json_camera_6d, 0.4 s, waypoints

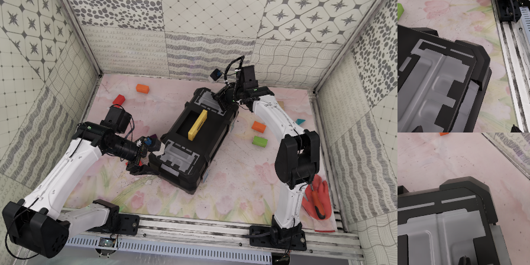R 68 -143 939, -60 -9 80, 63 -66 40, 0. L -133 99 755, 76 41 50, -12 85 -52, 67. Camera 934, 2 -50 -86
{"right": {"position": [0.068, -0.143, 0.939], "rotation": [-0.494, -0.742, -0.453, 0.631, -0.665, 0.401], "gripper": 0.000}, "left": {"position": [-0.133, 0.099, 0.755], "rotation": [0.635, -0.337, -0.696, -0.120, 0.846, -0.519], "gripper": 0.067}}

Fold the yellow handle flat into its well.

{"right": {"position": [0.069, -0.136, 0.947], "rotation": [-0.500, -0.758, -0.418, 0.637, -0.649, 0.416], "gripper": 0.000}, "left": {"position": [-0.105, 0.083, 0.761], "rotation": [0.684, -0.426, -0.593, 0.060, 0.843, -0.535], "gripper": 0.054}}
